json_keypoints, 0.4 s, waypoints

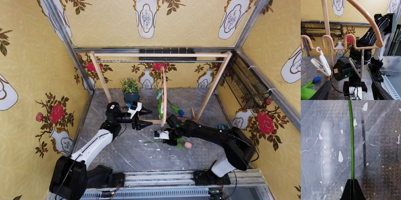R 205 -43 67, 0 44 -90, 100 -2 -1, 4. L 230 52 320, -2 -100 1, -100 2 4, 65. Camera -129 62 894, 64 -2 -77, -2 -100 1
{"right": {"points": [204.6, -96.0, 174.1, 192.9, -42.4, 66.7, 216.6, -42.9, 66.5]}, "left": {"points": [233.1, 171.8, 319.1, 187.8, 52.8, 321.7, 273.0, 50.9, 318.4]}}

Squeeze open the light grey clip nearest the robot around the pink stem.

{"right": {"points": [197.9, -104.4, 186.3, 192.3, -38.1, 85.9, 212.3, -39.3, 86.0]}, "left": {"points": [233.1, 171.9, 319.1, 187.3, 52.9, 321.8, 273.4, 50.9, 318.6]}}
